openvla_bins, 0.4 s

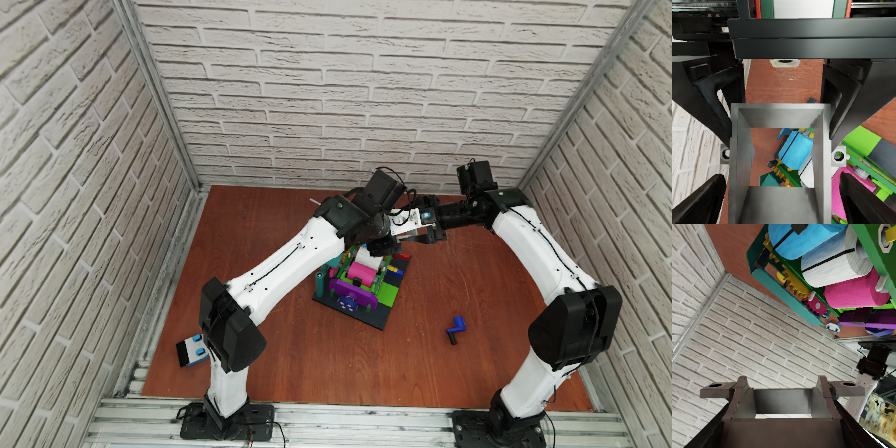R 158 2 798, -87 19 45, 13 98 -15, 64. L 125 6 776, 44 5 90, 14 98 -12, 82. Camera 905, 4 -61 -79

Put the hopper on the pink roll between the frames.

128 128 128 128 128 128 144 128 128 128 128 128 128 227
